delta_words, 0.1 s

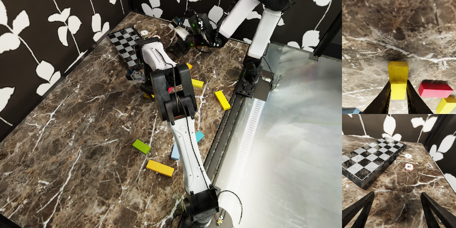R 13 679 852, -73 48 48, 50 -11 86, 93. L -65 718 574, 1 100 -1, 42 1 91, 28. Camera 740, 0 83 56, 100 0 0

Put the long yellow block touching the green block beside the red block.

R right 0 L right 2 down 2 away 1 tipaway 0 open 13
